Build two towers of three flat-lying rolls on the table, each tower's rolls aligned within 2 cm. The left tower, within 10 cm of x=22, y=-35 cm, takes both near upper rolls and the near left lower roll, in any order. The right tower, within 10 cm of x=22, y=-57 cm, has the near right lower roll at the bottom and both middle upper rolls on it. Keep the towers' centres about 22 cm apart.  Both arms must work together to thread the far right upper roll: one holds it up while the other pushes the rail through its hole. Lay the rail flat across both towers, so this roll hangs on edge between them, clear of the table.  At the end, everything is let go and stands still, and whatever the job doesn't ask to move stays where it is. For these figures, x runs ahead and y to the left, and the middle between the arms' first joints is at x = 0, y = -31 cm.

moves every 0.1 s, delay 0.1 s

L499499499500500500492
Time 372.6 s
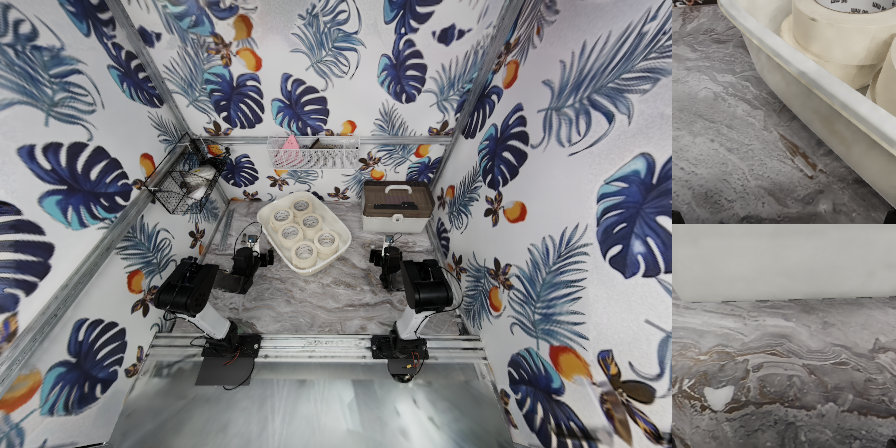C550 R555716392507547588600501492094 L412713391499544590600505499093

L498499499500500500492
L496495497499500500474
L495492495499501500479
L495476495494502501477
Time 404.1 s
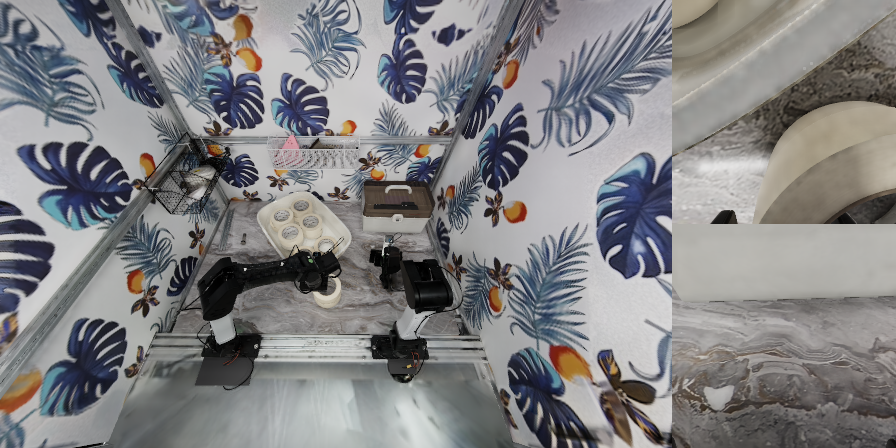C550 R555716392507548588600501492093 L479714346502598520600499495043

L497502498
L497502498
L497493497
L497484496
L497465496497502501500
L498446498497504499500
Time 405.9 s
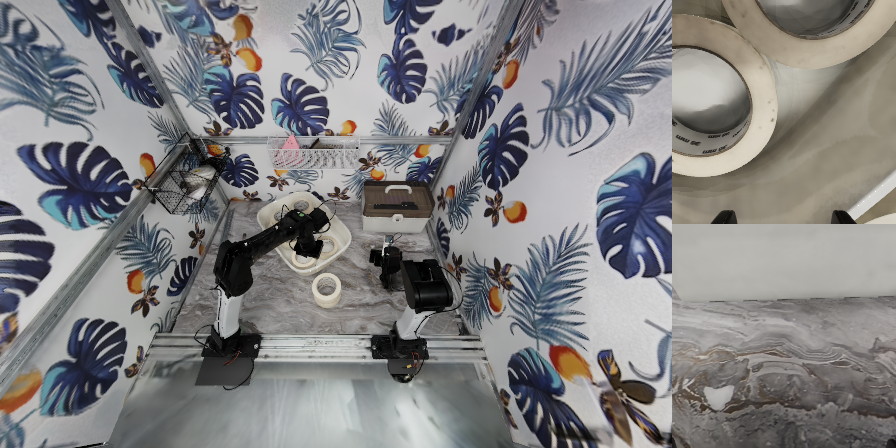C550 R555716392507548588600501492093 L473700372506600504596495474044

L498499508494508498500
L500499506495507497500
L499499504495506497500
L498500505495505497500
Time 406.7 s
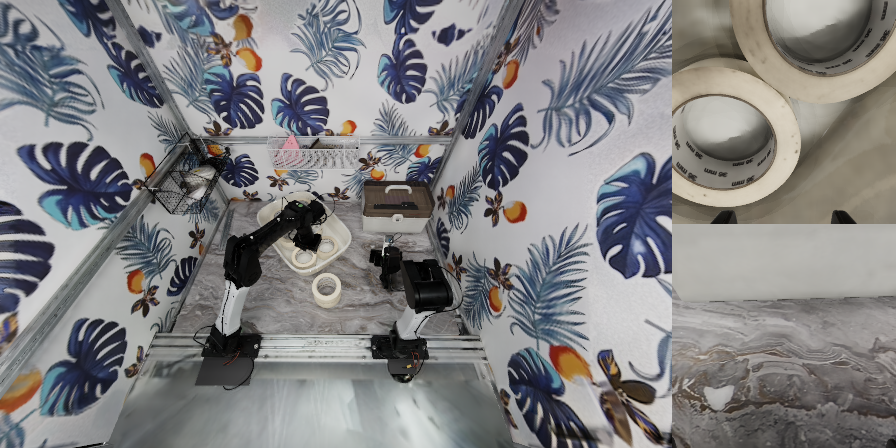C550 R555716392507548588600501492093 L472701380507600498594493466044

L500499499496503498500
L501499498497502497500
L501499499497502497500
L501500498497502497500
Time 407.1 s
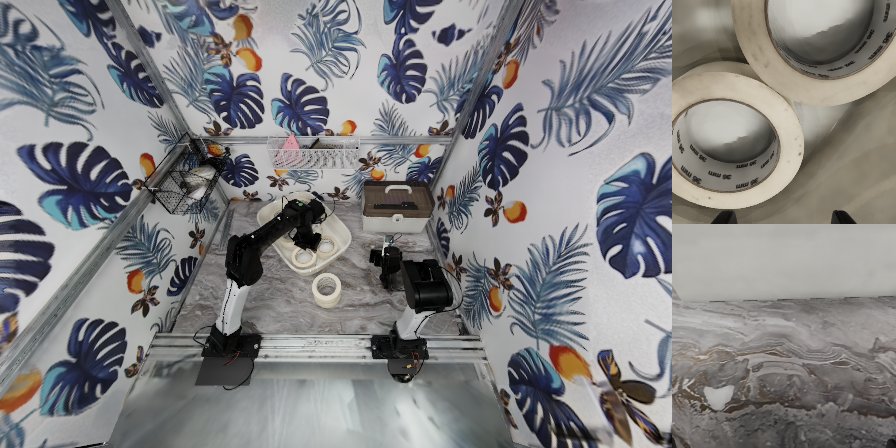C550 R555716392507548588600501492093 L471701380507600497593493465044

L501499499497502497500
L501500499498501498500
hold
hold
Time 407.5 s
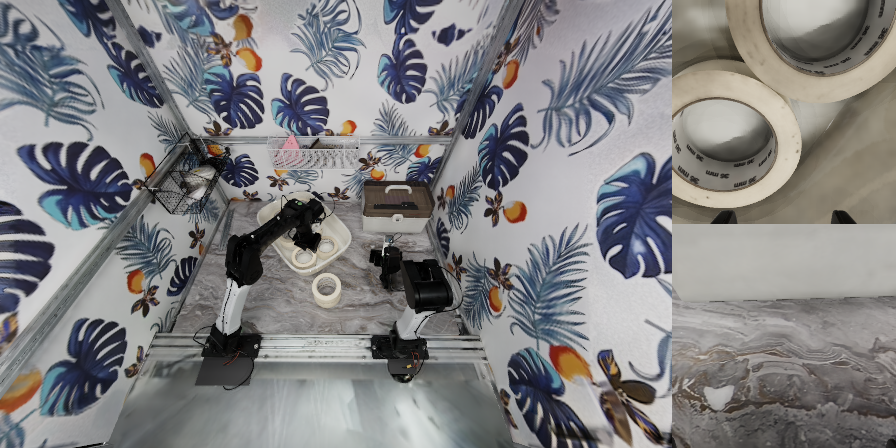C550 R555716392507548588600501492093 L471701380508600495593491464044

hold
hold
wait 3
L501514500
L503529499
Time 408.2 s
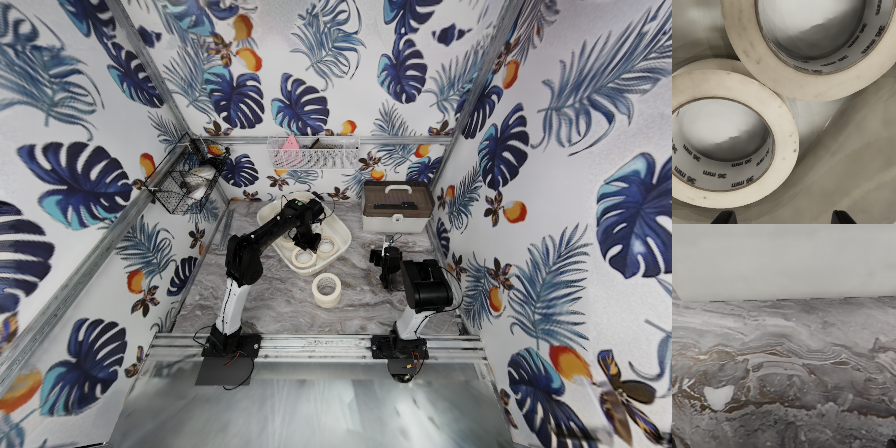C550 R555716392507548588600501492093 L472701380509599495593490463044

L504540497
L505528499
L508521503503500498500
L508518505504500497500
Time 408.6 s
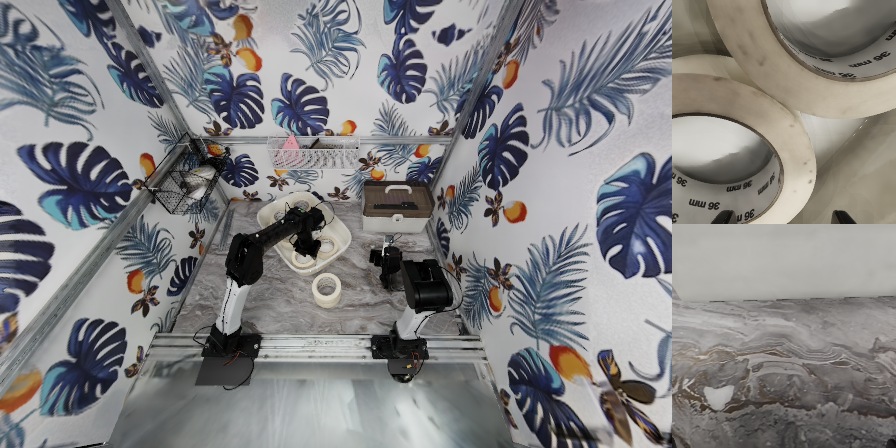C550 R555716392507548588600501492093 L471711378507599492593491464044

L506522502503499498500
L505522500
L505518500
L506514501
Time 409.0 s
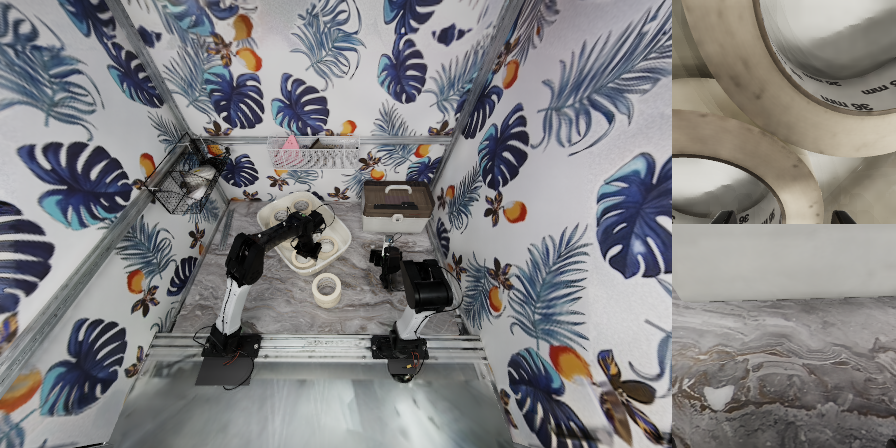C550 R555716392507548588600501492093 L471717379508599494593490464044

L505514499
L505513499
L504514497
L503515496
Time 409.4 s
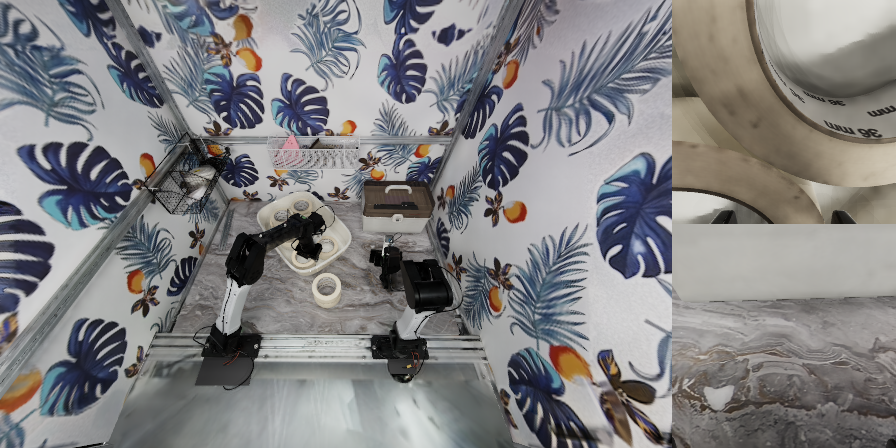C550 R555716392507548588600501492093 L472720380509599495593490464044

L503513495
L503510496
L503507496
L503505496
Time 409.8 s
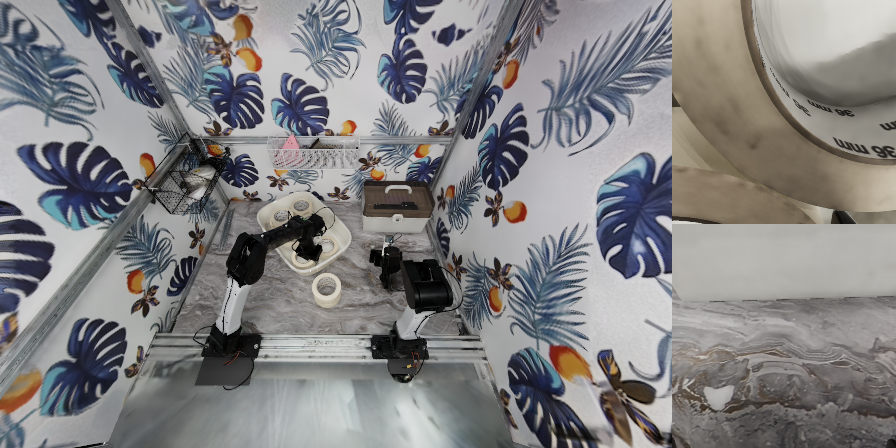C550 R555716392507548588600501492093 L472722380509599496593490464044

L503505495
L502505495
L502504496
L501502498
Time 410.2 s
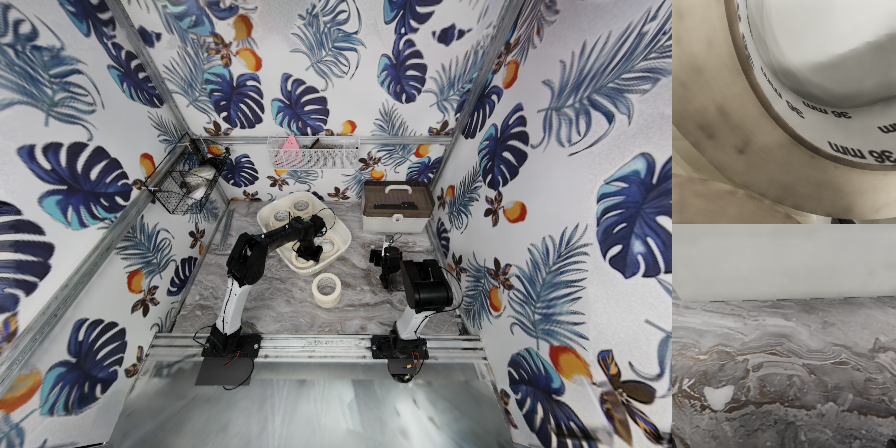C550 R555716392507548588600501492093 L472723379509599495593490464044

hold
hold
hold
hold
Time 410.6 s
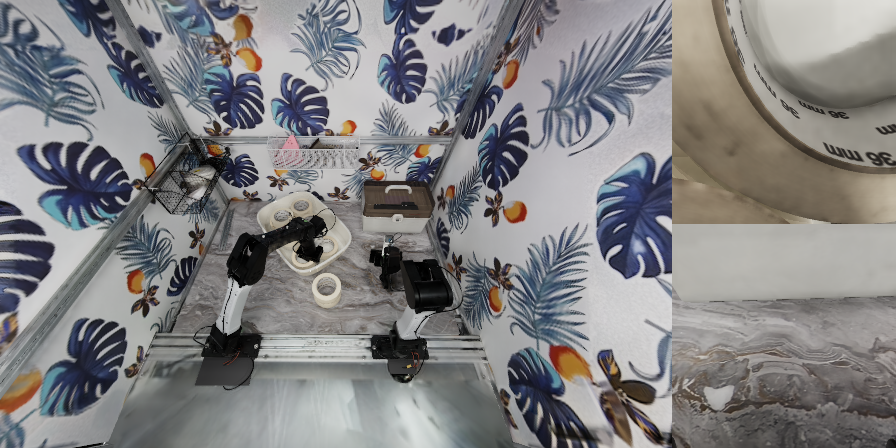C550 R555716392507548588600501492093 L473723379509599495593490464044

L499500500499501501460
L499500500499501501460
L499500500500501501478
L499500500500501501479
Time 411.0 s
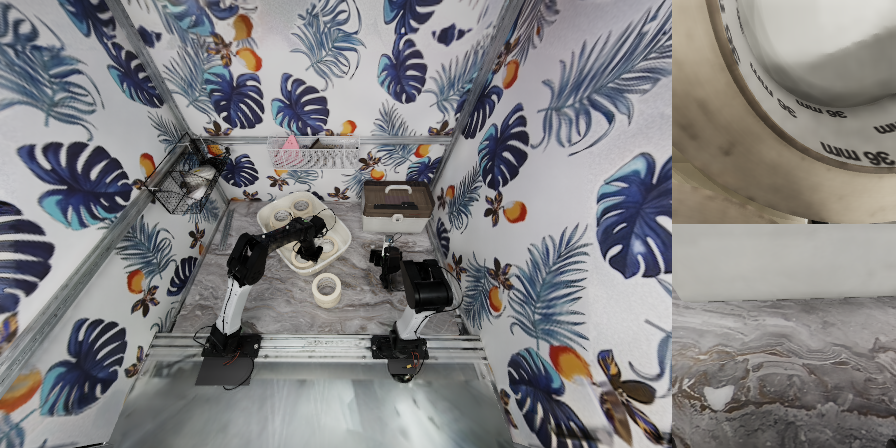C550 R555716392507548588600501492093 L473723379510599495593489465022

L499500500500500501479
L499500500500500501479
L497491499
L496483497
L493461495500501500490
L491440496
L492420497503504499490
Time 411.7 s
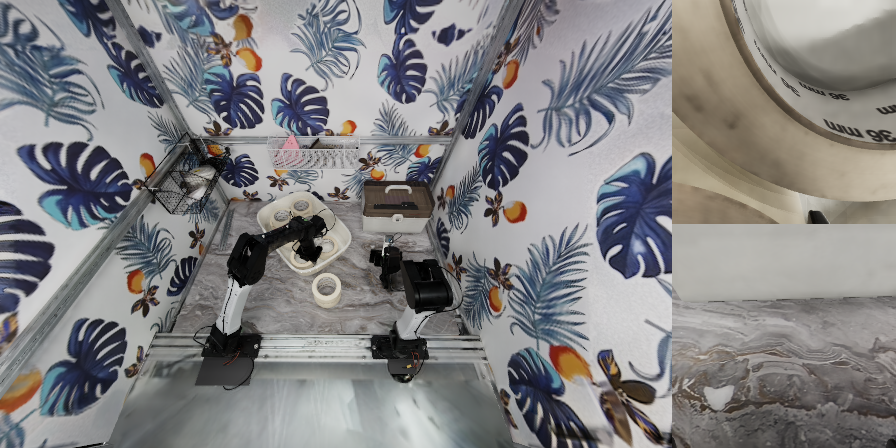C550 R555716392507548588600501492093 L472720377507599491593490465022

L495407498505506498490
L494425496505505497490
L493429491509505495490
L493432486511506494490
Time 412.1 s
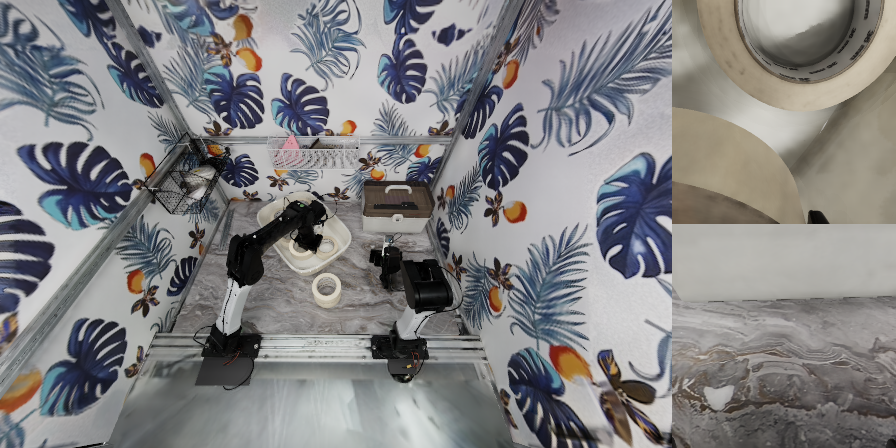C550 R555716392507548588600501492093 L473701379510599495591489461022

L504441478511507494490
L514450472510507495490
L517464473508506496490
L519480470504505498490
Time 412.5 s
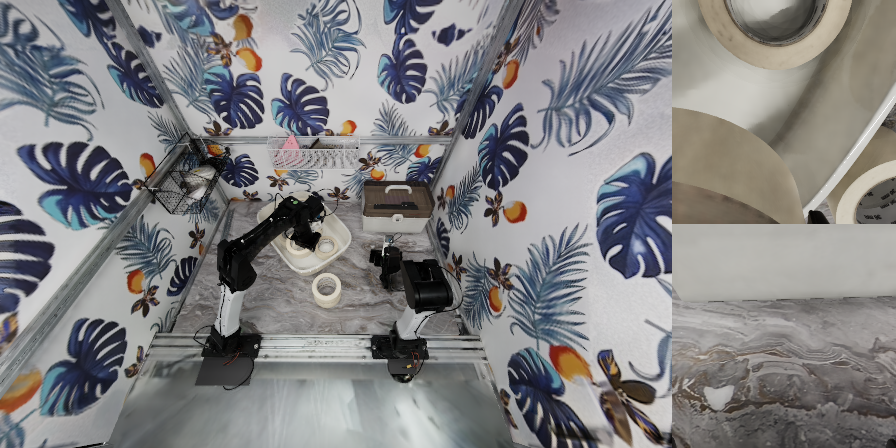C550 R555716392507548588600501492093 L475689373512599500588489454022

L517490470502502500490
L518493468501501501490
L512489476
L515490474503500499490
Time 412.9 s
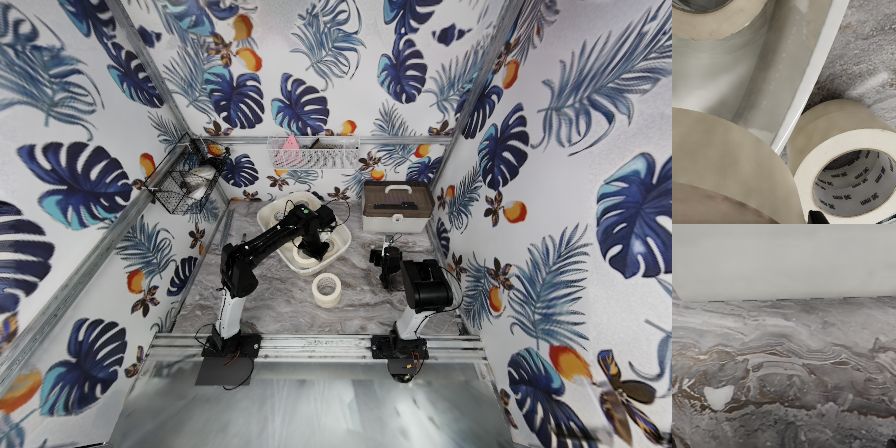C550 R555716392507548588600501492093 L482691362510599497585490448022

L516493472502500500490
L520493469503501499490
L516490477503500498490
L516494476503500499490
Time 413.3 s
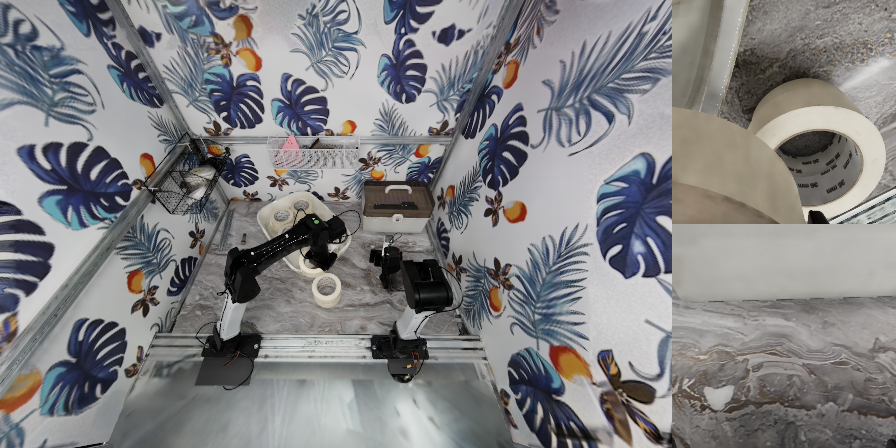C550 R555716392507548588600501492093 L489692352506600494583492445022

L518496476503499499490
L520499472502500500490
L516499479
L514507483502500501490
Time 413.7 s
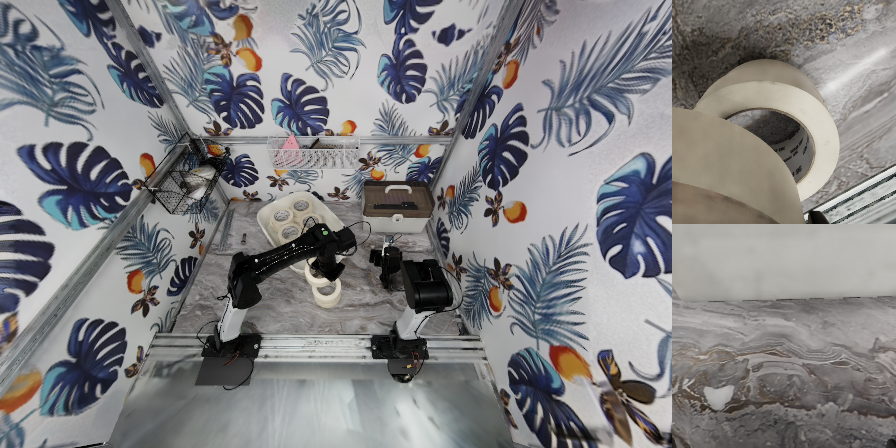C550 R555716392507548588600501492093 L495693342505600494581492442022

L512512489
L510515492503499500490
L508513495
L506511498503499499490
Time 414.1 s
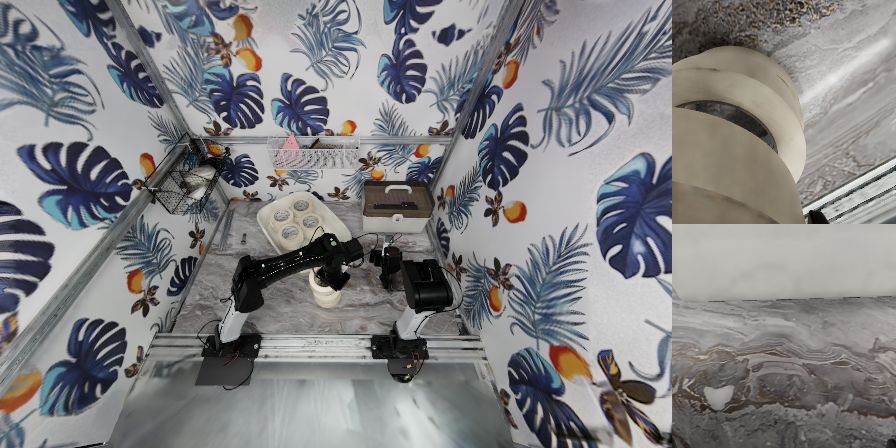C550 R555716392507548588600501492093 L498698336502600493580494441022

L505509501503499498490
L503509504503498498490
L502508505503498498490
L503506505503499498490
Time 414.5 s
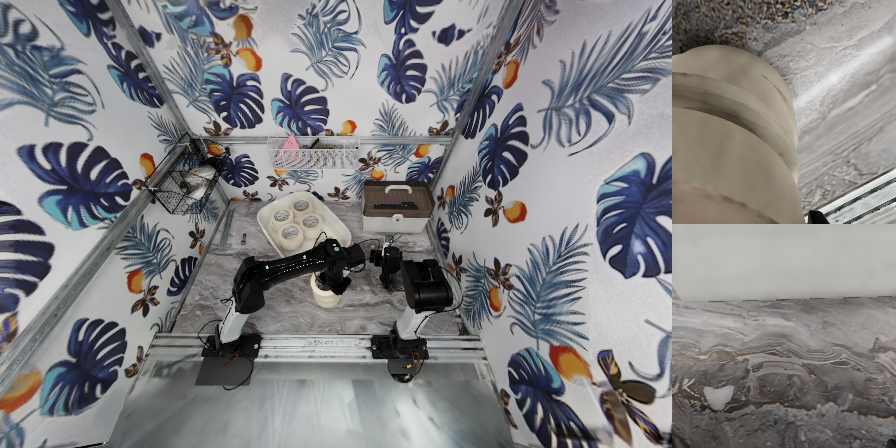C550 R555716392507548588600501492093 L499702335501600493580495440022

L503504505503499498490
L502504504503499498490
L501506504503499498490
L500504503503499499490
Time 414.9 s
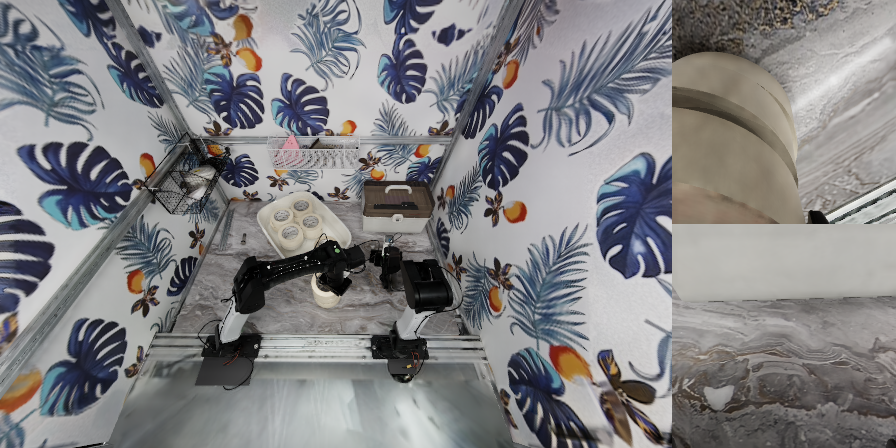C550 R555716392507548588600501492093 L499704335502600493580494440022

L501499504503499498490
L502497504503499498490
L502497504503499498490
L502497504503499498490
L502497504503499498490
L502497504503499498490
L501497504502499498490
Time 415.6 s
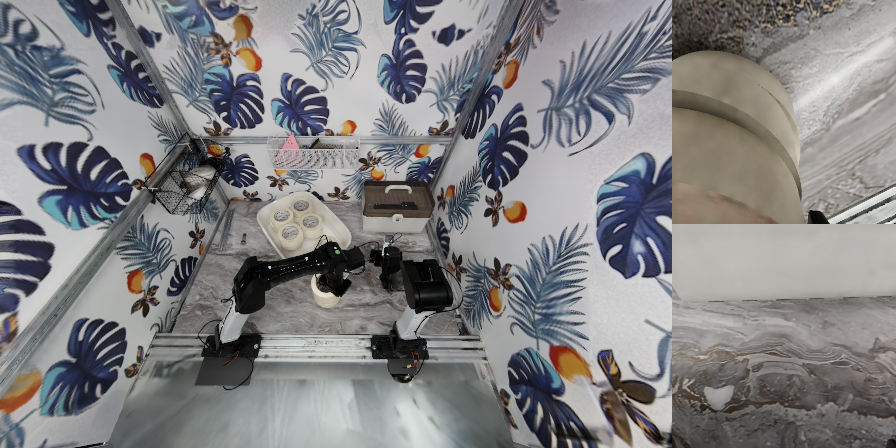C550 R555716392507548588600501492093 L499706335501600493580495440022

L500497503
L500497503
L501497502
L501497502
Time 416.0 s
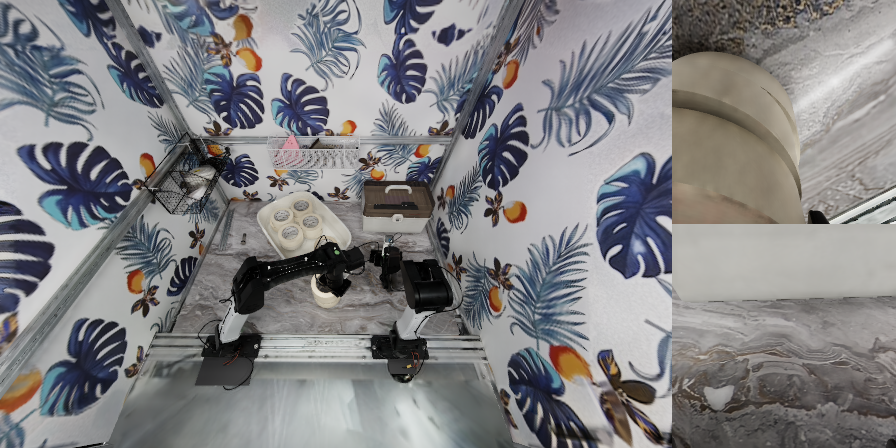C550 R555716392507548588600501492093 L499706335502600494580495441022

L500497501
L499497499
L498497497
L498497497
